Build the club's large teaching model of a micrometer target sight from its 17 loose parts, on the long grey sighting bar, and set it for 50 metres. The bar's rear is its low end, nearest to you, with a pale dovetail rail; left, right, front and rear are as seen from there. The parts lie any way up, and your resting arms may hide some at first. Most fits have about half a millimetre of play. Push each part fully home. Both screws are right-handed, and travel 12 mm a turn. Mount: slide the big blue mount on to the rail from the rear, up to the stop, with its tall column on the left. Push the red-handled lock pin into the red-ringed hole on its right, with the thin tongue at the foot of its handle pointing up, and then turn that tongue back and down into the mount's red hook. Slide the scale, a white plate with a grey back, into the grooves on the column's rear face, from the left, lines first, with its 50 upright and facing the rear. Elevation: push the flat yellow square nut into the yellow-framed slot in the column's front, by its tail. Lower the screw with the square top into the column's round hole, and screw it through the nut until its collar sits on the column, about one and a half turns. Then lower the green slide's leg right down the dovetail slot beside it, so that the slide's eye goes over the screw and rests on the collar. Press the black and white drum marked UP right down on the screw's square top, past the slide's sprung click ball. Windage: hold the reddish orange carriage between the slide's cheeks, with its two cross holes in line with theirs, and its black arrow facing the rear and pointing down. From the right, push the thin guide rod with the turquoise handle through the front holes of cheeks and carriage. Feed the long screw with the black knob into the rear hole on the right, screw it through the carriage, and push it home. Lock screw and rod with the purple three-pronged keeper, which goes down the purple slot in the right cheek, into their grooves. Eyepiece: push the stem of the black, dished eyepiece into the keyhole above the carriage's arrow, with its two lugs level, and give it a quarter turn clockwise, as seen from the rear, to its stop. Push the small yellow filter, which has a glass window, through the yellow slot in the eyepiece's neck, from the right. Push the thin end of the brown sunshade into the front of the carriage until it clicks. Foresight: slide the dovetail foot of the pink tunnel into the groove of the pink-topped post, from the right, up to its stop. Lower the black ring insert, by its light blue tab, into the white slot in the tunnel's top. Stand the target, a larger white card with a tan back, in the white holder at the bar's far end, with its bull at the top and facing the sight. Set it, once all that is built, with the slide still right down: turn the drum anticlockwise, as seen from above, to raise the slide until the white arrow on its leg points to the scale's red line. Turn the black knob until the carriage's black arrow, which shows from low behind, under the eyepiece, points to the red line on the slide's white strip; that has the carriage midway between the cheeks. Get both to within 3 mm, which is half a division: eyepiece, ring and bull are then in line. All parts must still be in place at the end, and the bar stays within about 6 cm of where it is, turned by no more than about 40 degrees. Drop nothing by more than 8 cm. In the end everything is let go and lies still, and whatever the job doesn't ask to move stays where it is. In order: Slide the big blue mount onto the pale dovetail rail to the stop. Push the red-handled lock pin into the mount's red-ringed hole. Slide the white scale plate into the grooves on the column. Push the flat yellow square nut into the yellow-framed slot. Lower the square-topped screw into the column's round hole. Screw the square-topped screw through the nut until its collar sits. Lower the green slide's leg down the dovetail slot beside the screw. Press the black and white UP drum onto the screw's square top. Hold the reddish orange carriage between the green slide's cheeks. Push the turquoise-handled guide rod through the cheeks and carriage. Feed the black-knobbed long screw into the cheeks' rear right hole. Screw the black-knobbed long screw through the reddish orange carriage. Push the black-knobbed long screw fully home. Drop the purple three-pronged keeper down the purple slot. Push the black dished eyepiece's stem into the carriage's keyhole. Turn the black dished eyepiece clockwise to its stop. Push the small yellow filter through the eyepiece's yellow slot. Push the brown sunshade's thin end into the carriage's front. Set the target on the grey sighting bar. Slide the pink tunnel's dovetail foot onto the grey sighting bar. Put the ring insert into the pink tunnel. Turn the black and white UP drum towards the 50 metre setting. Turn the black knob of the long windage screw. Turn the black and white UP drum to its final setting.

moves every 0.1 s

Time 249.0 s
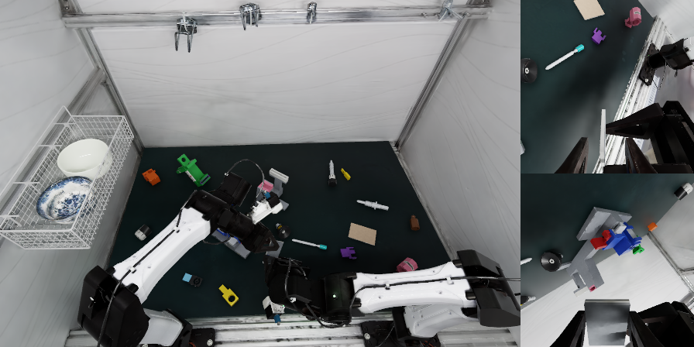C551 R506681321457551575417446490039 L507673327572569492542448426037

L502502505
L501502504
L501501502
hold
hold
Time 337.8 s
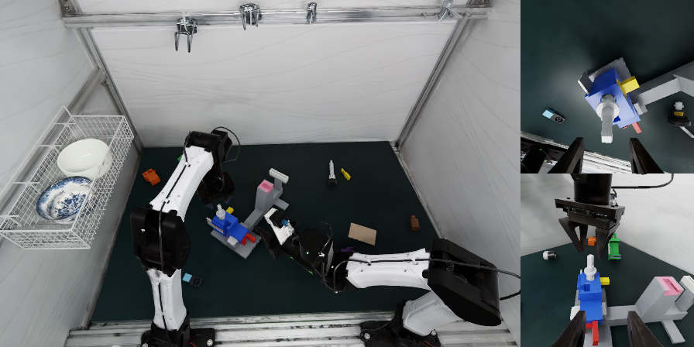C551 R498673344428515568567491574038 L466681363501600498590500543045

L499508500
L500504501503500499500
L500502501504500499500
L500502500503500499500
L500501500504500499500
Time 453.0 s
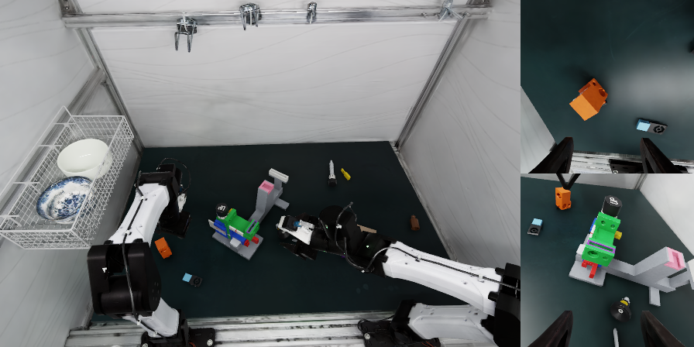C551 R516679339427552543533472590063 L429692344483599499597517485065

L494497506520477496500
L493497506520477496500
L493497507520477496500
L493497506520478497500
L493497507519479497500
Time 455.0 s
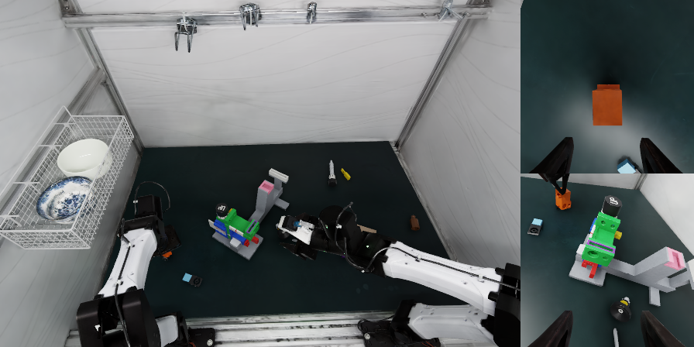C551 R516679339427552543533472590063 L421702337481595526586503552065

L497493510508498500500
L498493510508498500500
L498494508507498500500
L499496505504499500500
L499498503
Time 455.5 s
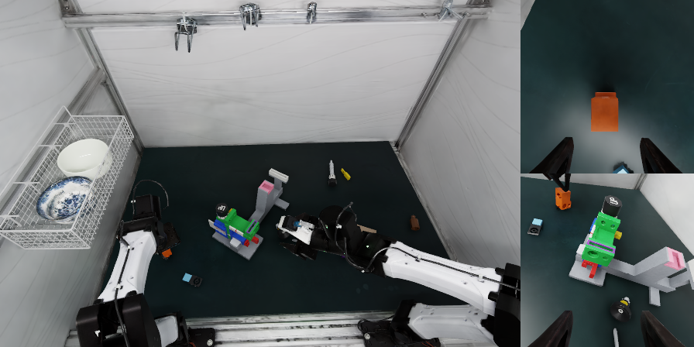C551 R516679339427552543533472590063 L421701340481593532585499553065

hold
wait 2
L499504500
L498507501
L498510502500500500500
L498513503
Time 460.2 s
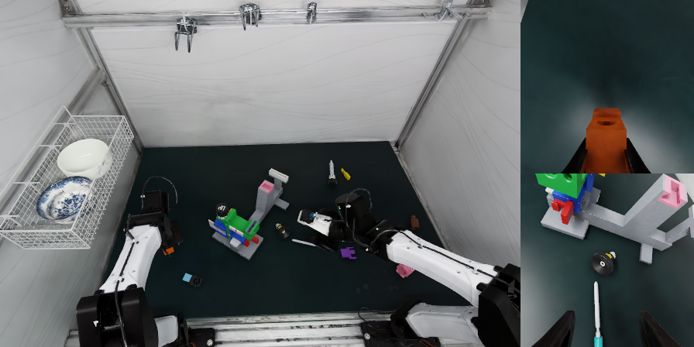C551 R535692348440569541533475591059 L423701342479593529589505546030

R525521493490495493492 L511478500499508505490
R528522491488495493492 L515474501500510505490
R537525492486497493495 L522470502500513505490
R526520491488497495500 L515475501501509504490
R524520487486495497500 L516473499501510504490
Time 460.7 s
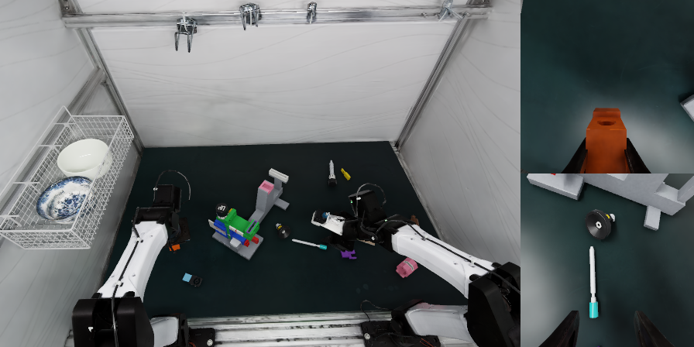C551 R549700348447579532531483594051 L430695342479593530594511532030

R525521484485495499500 L520471497500512504490
R529524484483496499500 L525466498501515503490
R519524485485496500500 L528462497502516502490
R505524485487494501500 L529461493502517502490
R498520487490494502500 L526466492501515501490
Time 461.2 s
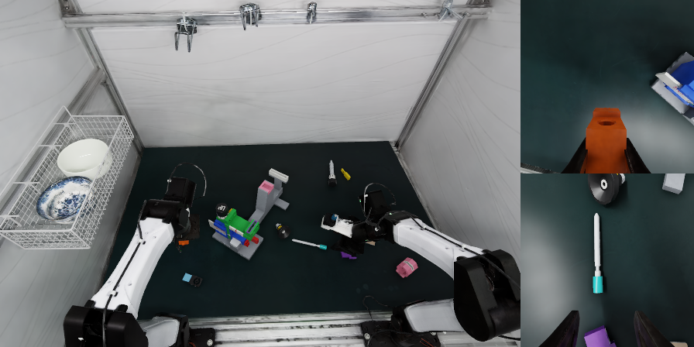C551 R557708346449583520529495596051 L441684343483592534598513512030

R497513489492496502500 L527466490501516500490
R498507491494497502500 L527465489501517499490
R498505492495498502500 L526468490502516499490
R499505493495498502500 L529467490503517497490
R499505493495499501500 L532468489503519495490
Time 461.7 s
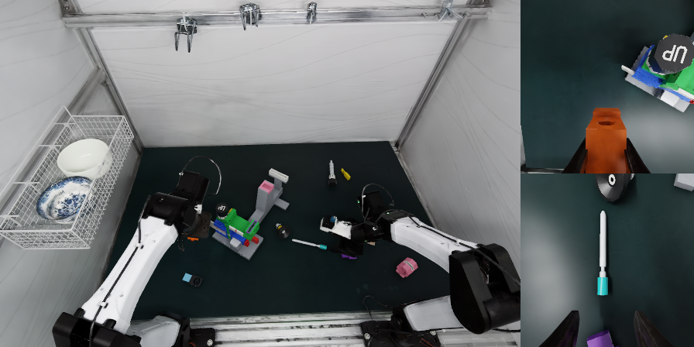C551 R557710346448584517527498596051 L452674341491592538599513492030

R499505493496499501500 L527472491502516495490
R499503494496499501500 L530472493503518494490
R500502494497499501500 L534472494503520493490
R500502495 L529477495503516494490
R501501497 L532481500504516493490
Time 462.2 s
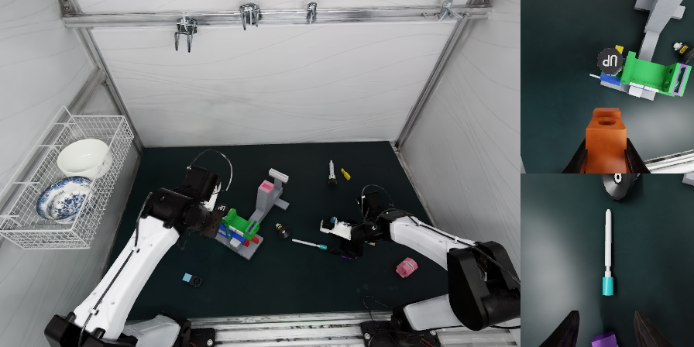C551 R557711344446583514526501597051 L462667340504591542596508472030

L534486504503517492490
L540490511504519491490
L543491519507518490490
L539496523507516491490
L535501523507513491490
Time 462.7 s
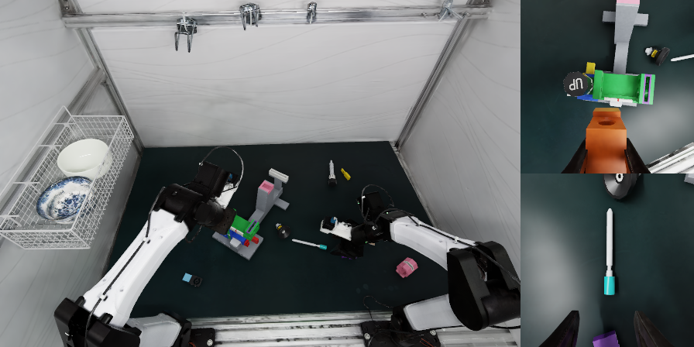C551 R557711344446583513526501597051 L473667344517590541589504455030

L527505521506510492490
L523509517505508494490
L519510515504506495490
L516509514504505495490
L514505510503504495490
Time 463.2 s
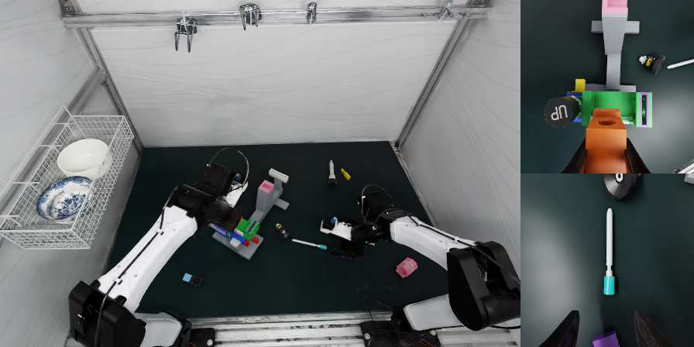C551 R557711344446583513526501597051 L478674350523588541586502448030

L512504509503504495490
L511503508503503496490
L510505507502503496490
L509504505502503497490
L509503505502502497490
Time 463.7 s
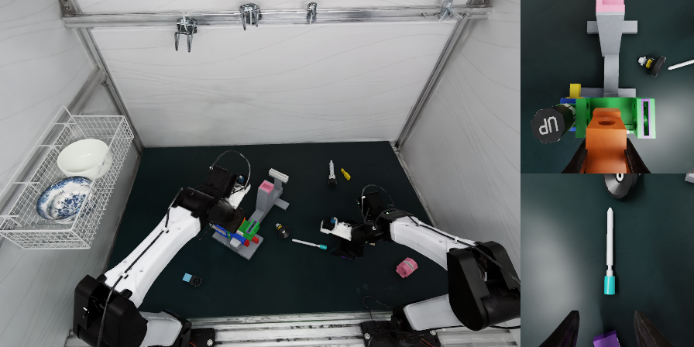C551 R557711344446583513526502597051 L480678351524588541585502447030

L508502504502502497490
L508503504501502497490
L507504504501502497490
L507501503501502497490
L507499503501502497490
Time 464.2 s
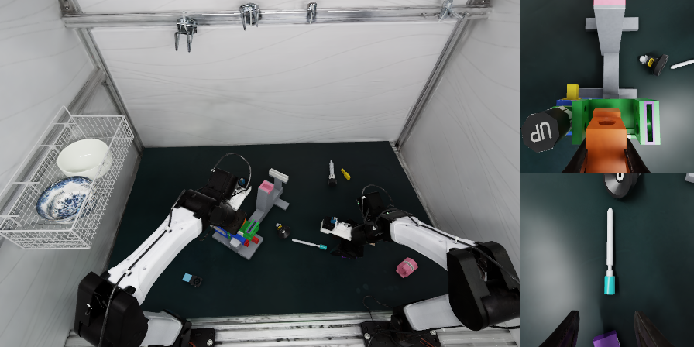C551 R557711344446583513526502597051 L480681352524588541584502446030

L507496503502501496490
L507496503502501496490
L507496502502501496490
L506495502501501497490
L505495501501501497490
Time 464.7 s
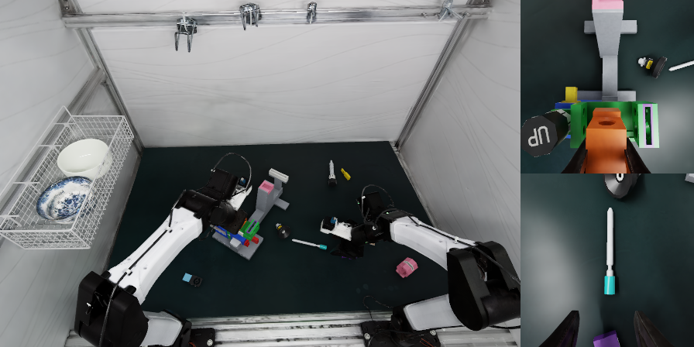C551 R557711344446583513526502597051 L481681352526587541584501446030

L504496501
L503496501
L502496501
L501497501
L500497501
L500497501
L500497501
L500497501
L500497501
L500497501
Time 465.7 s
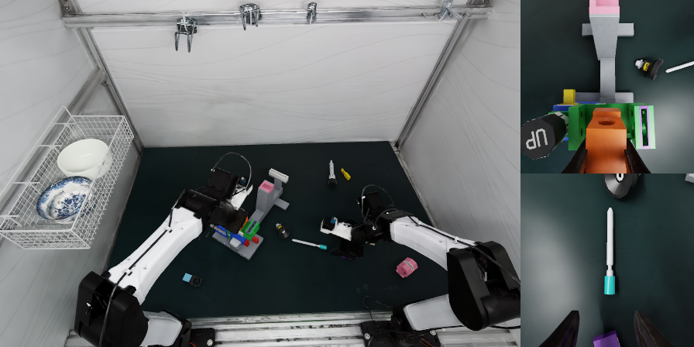C551 R557711344446583513526502597051 L482680352527587541584500445030

hold
hold
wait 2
R497503501
R495506502
R493509503
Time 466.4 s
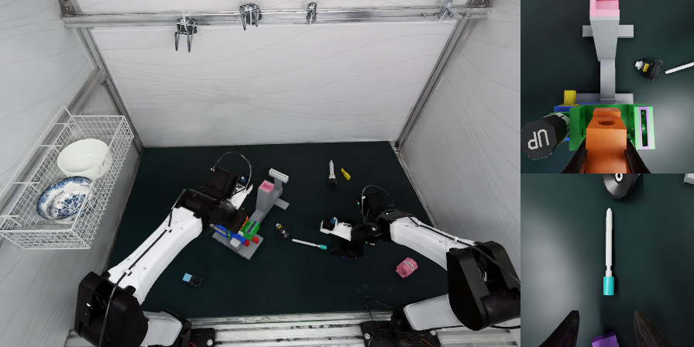C551 R557711344446583514526501597051 L482680352528587542584500445030

R493511503
R492512503
R492511503
R492511504
R492511504
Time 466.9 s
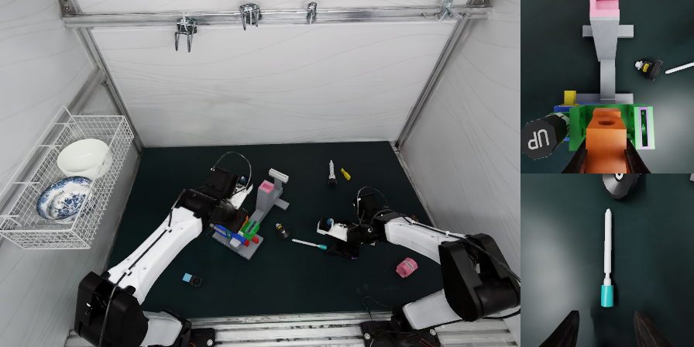C551 R555714345446583513525501597051 L482680353528587542584500445030

R494509503
R494509502
R494509502
R495510501
R495511501
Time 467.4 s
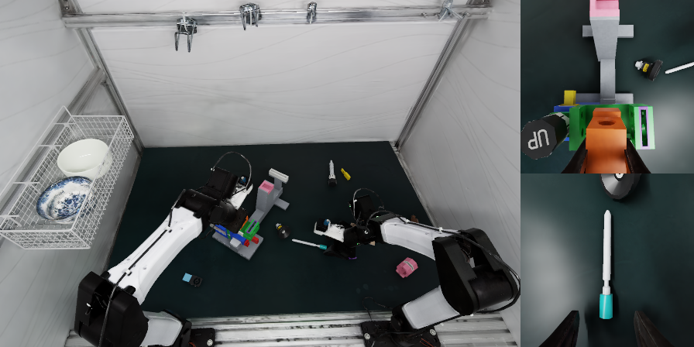C551 R553717346445583514525501597051 L482680352528587542584500445030

R494510501
R495508501
R496506501
R498505501
R498505500
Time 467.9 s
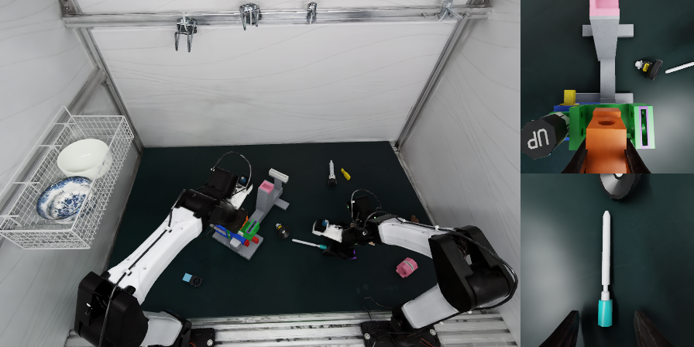C551 R552718347445583514526501597051 L482680352527587542584500445030

R498505499
R499505499
R499504499
R500502499
hold
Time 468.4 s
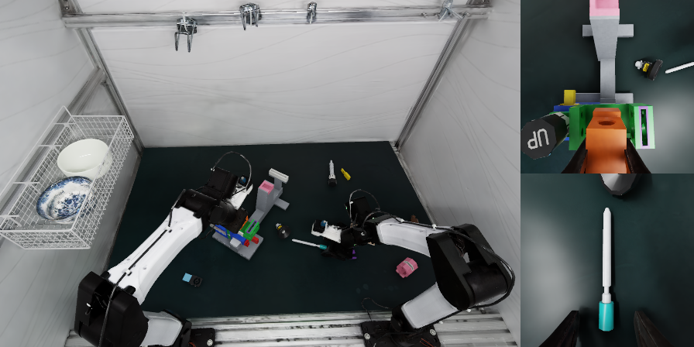C551 R551719346447583513526501596051 L482680352527587542584500445030

hold
R500500500500500500460
R500500500500500500460
R500500500500500500468
R500500500500500500487
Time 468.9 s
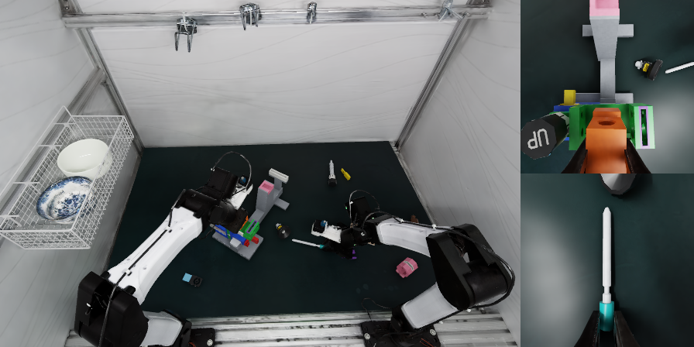C551 R551719346447584513526501596012 L482680352527587542584500445030

R500500500500500500488
R500500500500500500488
R500500500500500500488
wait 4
R502488501
R503476502
R501460499499502503490
R497445497498504507490
R488450492493506512490
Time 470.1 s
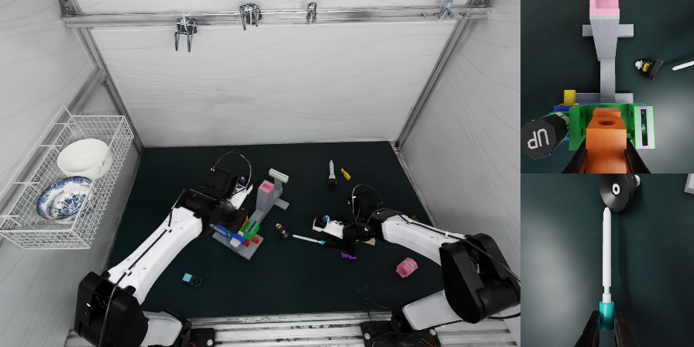C551 R551712346446583514527501596012 L482680352527587542584500445030

R480461485486508516490
R476475481480508518490
R474479480477509519490
R471477482477508519490
R470476484477508519490
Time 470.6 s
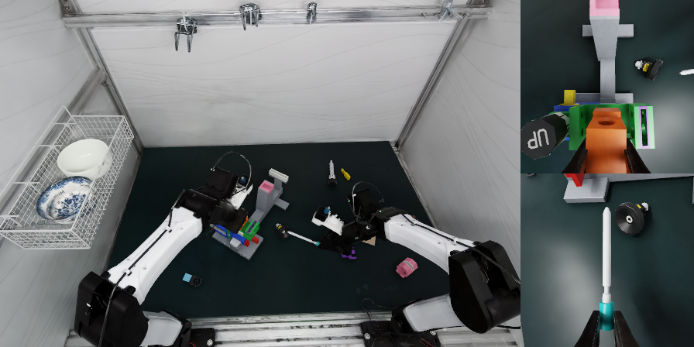C551 R544703340433575504537528589012 L482680352527587542584500445030

R470476485477507519490
R471476486476507518490
R471476487476506518490
R471475489476505518490
R472474490476504517490
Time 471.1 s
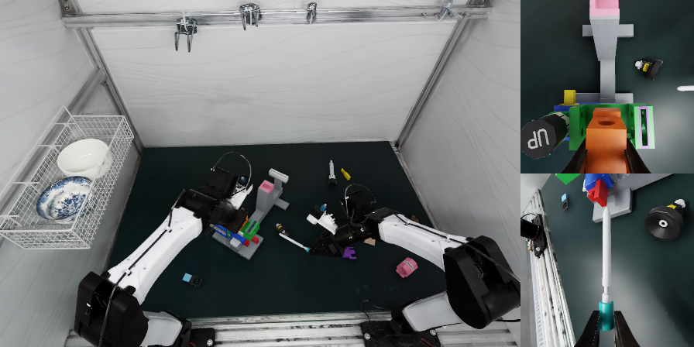C551 R536700334423562490538559571012 L482680352527587542584500445030

R472473491476504516490
R475473494480503514490
R477475496483502513490
R480477499486501511490
R482478500488500510490
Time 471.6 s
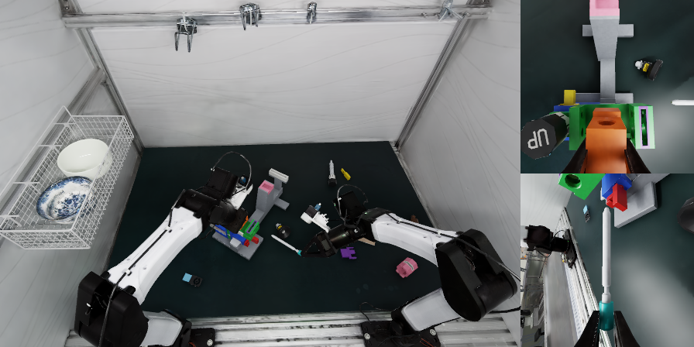C551 R529696330416551479535578552012 L482680352527587542584500445030

R482479501489500509490
R482479502490499509490
R485482502493499508490
R486483504496499507490
R487484505498498507490
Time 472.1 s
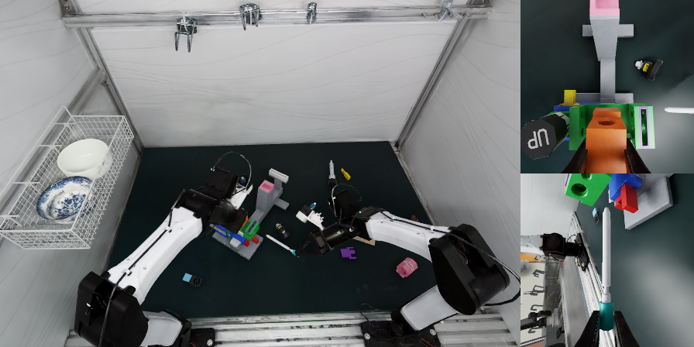C551 R525694329415546475533584542012 L482680352527587542584500445030

R487484507498498506490
R486485508499498506490
R487485507499498506490
R490486505500498506490
R493486504501498506490
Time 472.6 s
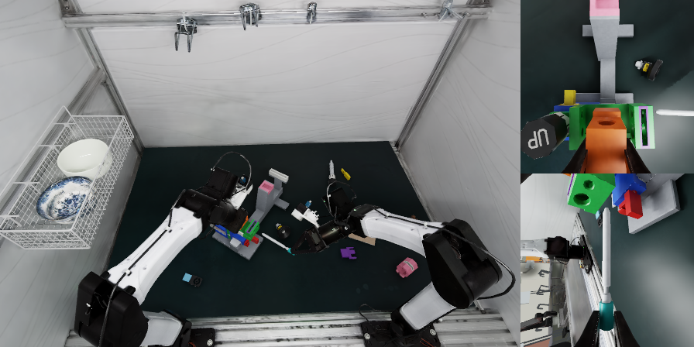C551 R522693331414544473532586539012 L482680352527587542584500445030

R494486503501498506490
R495487503502498505490
R495487503502498505490
R495487503502498505490
R496489503502498505490
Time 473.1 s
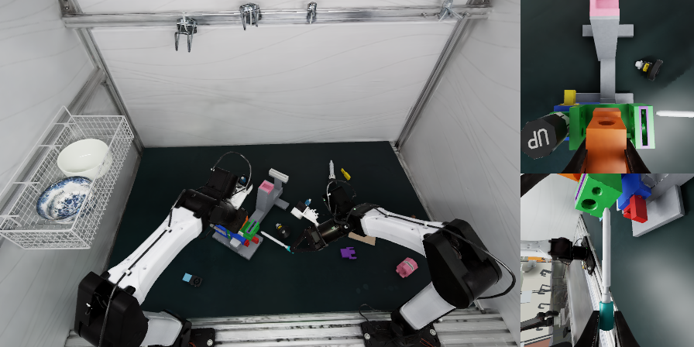C551 R521691331413542473529587540012 L482680352527587542584500445030

R497493501501499503490
R499497500
hold
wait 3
R499500502 L501503500499499501490
R497500504 L502506500497498501490
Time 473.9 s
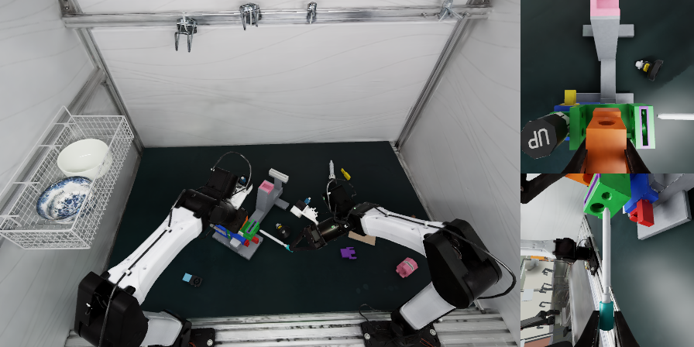C551 R520690332413540472527587540012 L481680352527587542584500445030

R496499506 L502507500497497501490
R496500507501500500490 L502509500496497501490
R496501506 L502511500496498501490
R497502504 L502512500496499501490
R497502504 L502511500496499501490
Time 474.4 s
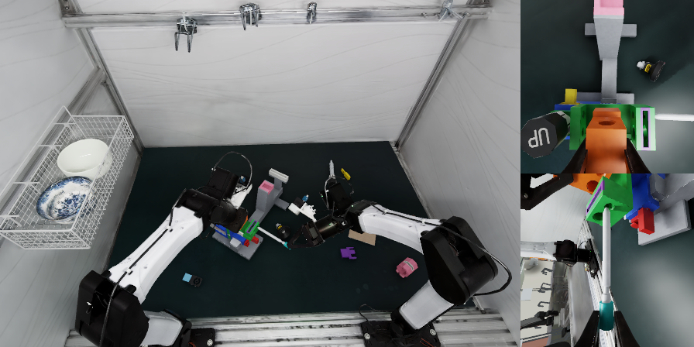C551 R519689333412539472526587542012 L481680353526587542585500448030

R496502504499499499490 L502510500497500501490
R497502504 L502509500497500501490
R499502502 L502509500497500501490
R501502499 L502509500497500501490
R501502498 L501508500
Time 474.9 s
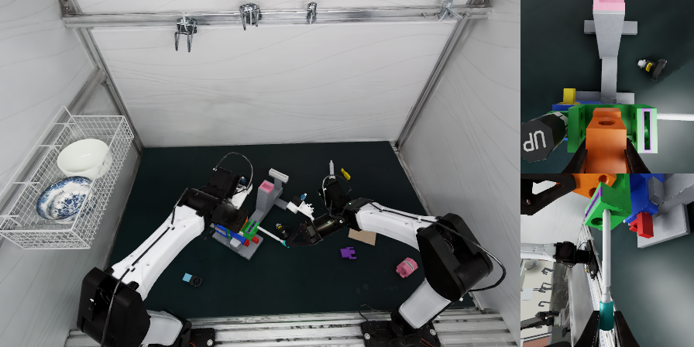C551 R518689335413539472526587541012 L481681353526588540585499448030

R501501499 L501504499
R501501499
R501501499
hold
hold
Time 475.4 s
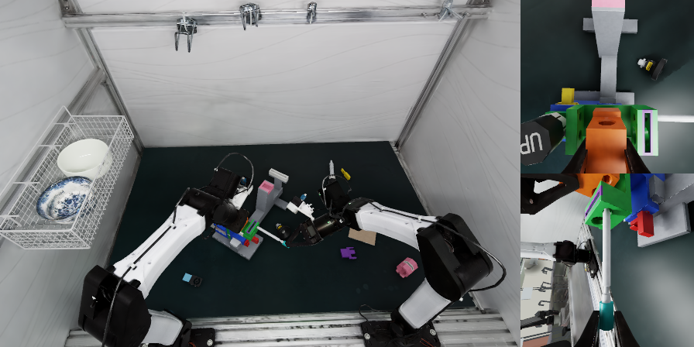C551 R518689334413540471526587542012 L482682353525588540585499448030

hold
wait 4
R499500502
R498500503501499500490
R497500505
R497499506501497500490
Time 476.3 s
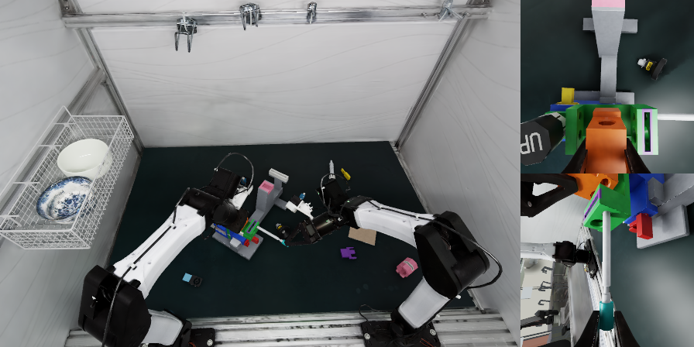C551 R517690336413540470526587542012 L482682353525588540585499448030

R495499506502497500490
R494498507503498501490
R491498507503499501490
R489497508503500501490
R484497511503500501490
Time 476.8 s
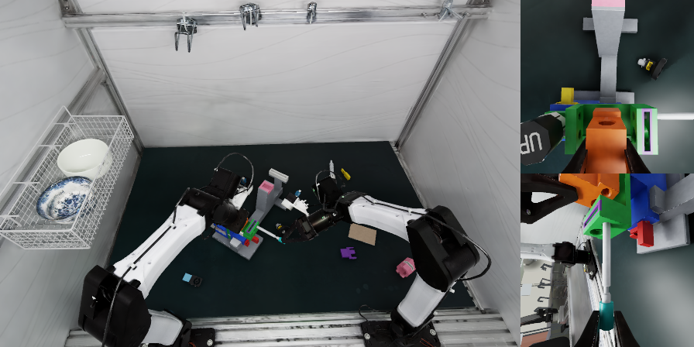C551 R514690338414540469525587543012 L482682353525588539585499448030

R482497513
R480497516503501501490
R480497516503501501490
R479497517503502501490
R479497516503502501490
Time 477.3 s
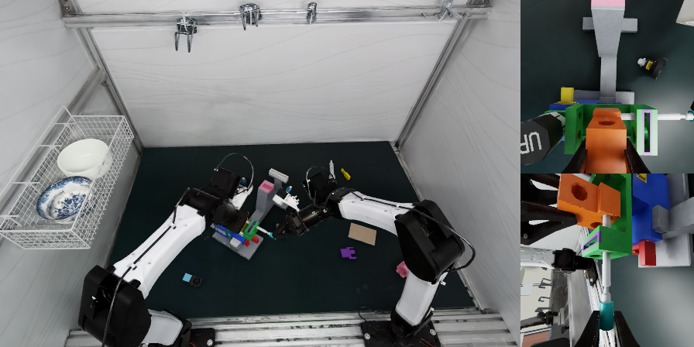C551 R508690342414540468524587543012 L482682353525588539585499448030

R479497516503502501490
R480497515503502501490
R484497513503502501490
R487497512503502500490
R488497511503501500490
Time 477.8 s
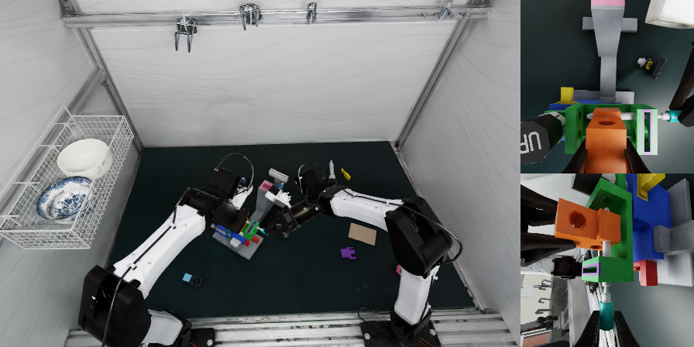C551 R502690345414540468524587543012 L482682352525589539585499448030

R488497511504501500490
R489497510503502501490
R490497509503502500490
R490497509503502501490
R490497509503502501490
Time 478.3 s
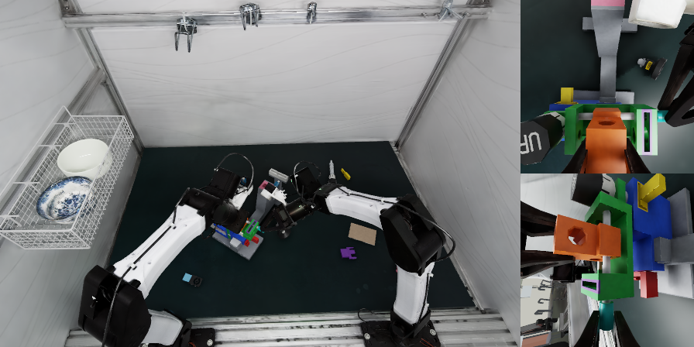C551 R499690347414540468524587543012 L482682353525588539585499448030

R493497507503501501490
R494497507503501501490
R495497506504501501490
R496497505504501501490
R497497505503501501490
R497497505503501501490
R497497505503501501490
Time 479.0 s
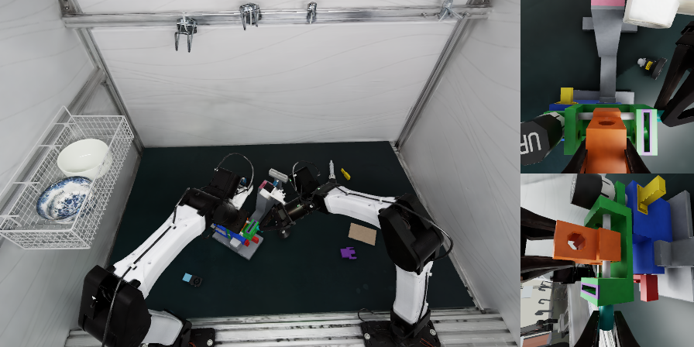C551 R498690347414540468525587543012 L482682353525588539585499448030

R497497505503501501490
R497498505504501501490
R497498505504501501490
R497498504504501501490
R498498504504501501490
R498498504504501501490
R498498504504501501490
R498498504504501501490
R498498504504501501490
R498498504504501501490
R498498504504501501490
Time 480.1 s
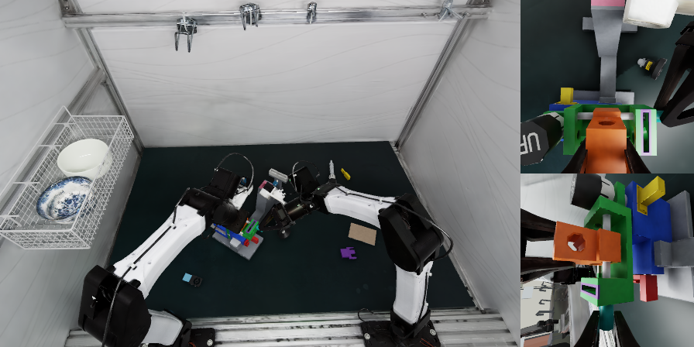C551 R498689347414540468525587542012 L482682353525588539585499448030

R499499503502500500529 L500500500500500500531
R500500501500500500529 L500500500500500500531
R501501500499500500522 L499497498500500500520
R505508494495500498500 L497493497
R510507492493500496500 L496489495
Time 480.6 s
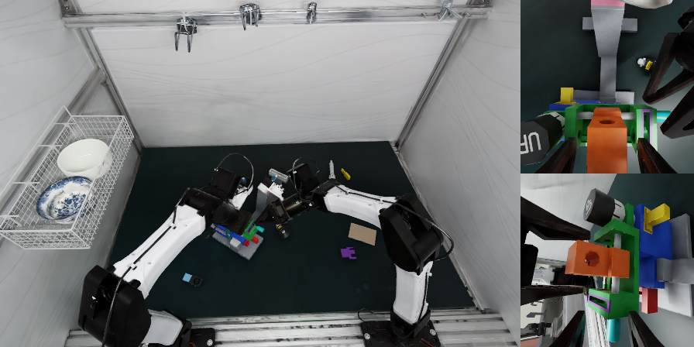C551 R496686350412538471521585548040 L482682353525588539585499448060

R514503493492500496500 L494484493
R517499494492500495500 L494475494502499500500
R519495494492500496500 L494466496504499499500
R522492494492500496500 L493456497506497499500
R525489494492500496500 L491451497507495499500
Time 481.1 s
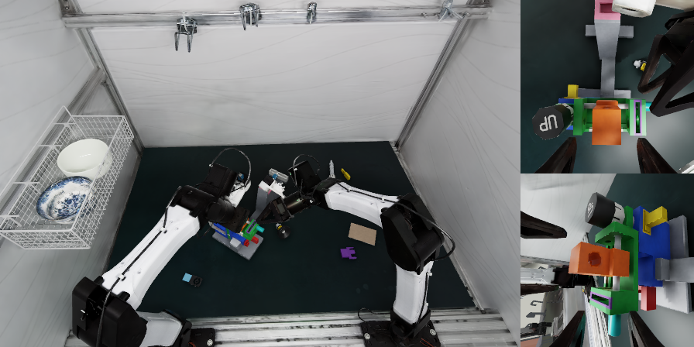C551 R497685351412539471522585548040 L481675351526587541585499448060

R522489492492500497500 L491461497506495499500
R525490497496503495500 L489472491502489498500
R529493501499507493500 L487481485499484497500
R533501512503512489506 L486493481496480496500
R535509519505515486506 L485500480495477494500
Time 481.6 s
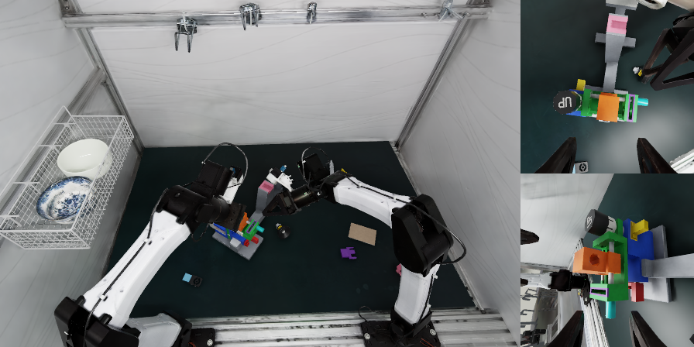C551 R502681356412543479528582551042 L479665347525585547591497458060

R536521522506517483506 L483511477494475495500
R537530523506518482500 L481522473492474496500
R538533524506519482505 L478518471495474497500
R539530527508520482500 L474510471499474498500
R541527528508521483505 L475498477503478499500
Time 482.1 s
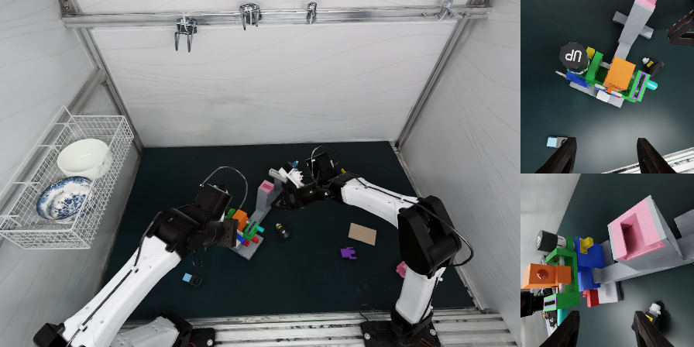C551 R512689370420559507553565554051 L473669334518585549598487485060

R542525529509521483500 L477492483504481499500
R544524529508522483500 L482495493502486501500
R546524528508522484500 L487500498500491503500
R537519517504517488500 L490503500499494504500
R539519515504517488505 L492503500499496504500
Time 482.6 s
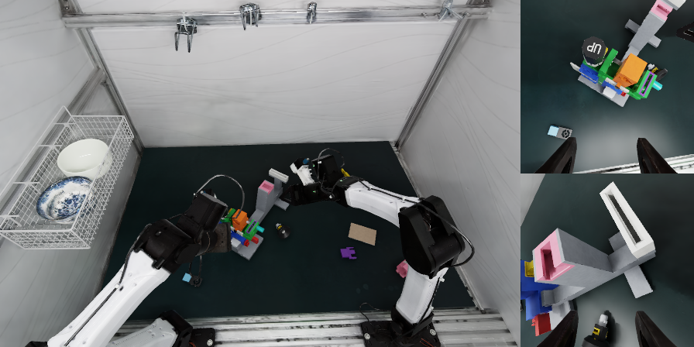C551 R522695383434567534574547548054 L470667331514583554599485496060

R541518517505519488505 L493502500499497504500
R536517511503516490500 L494502500500498503500
R541517512503517489500 L496501501500498503500
R544517515504519488500 L497500501
R539516509502516490500
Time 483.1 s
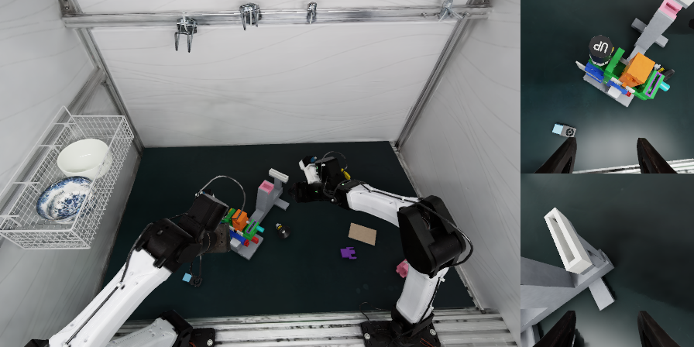C551 R531699391449568552586534539058 L468668331510584553599488499060

R542518509502517490505
R546520510503519489505
R552522512504521488506
R555524512504523487500
R556524511504524487500
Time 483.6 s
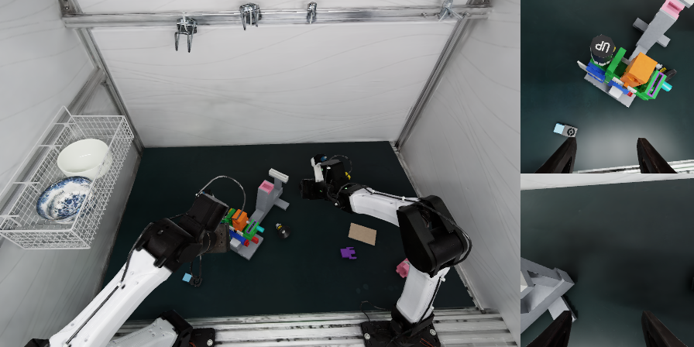C551 R541700398466566567594522526065 L468668331510584553599489499060

R557526510504524487500
R557530507503524488500
R556532504502523488500
R545529499499518491500
R540526498499515492500
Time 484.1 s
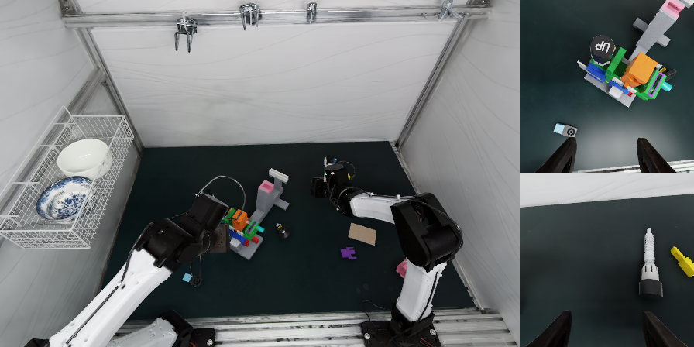C551 R556703405492558581599510503065 L468668331510584553599489499060

R536524497498514493500
R536527495497513493500
R532528493495512494500
R529529492494510495500
R526528492494508495500
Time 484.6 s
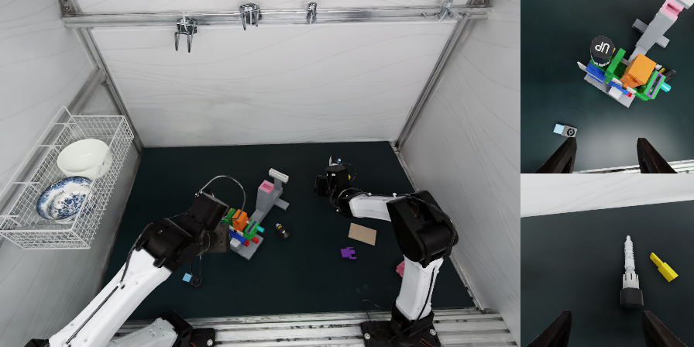C551 R562705409502554584600506494065 L468668331510584553599489499060

R524528493494507496500
R524527493494507496500
R523527493493507496500
R522526493493507496500
R520523492493506496500
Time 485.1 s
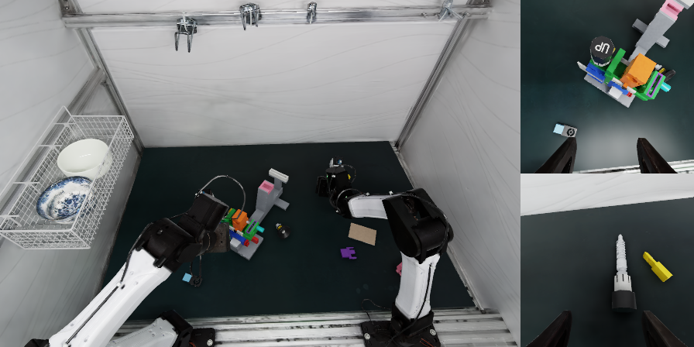C551 R565708410506553584599504490065 L468668331510584553599489499060

R518520492494505497500
R516517492494504497500
R516517491494504498500
R516518491493504497500
R516518490493504497500
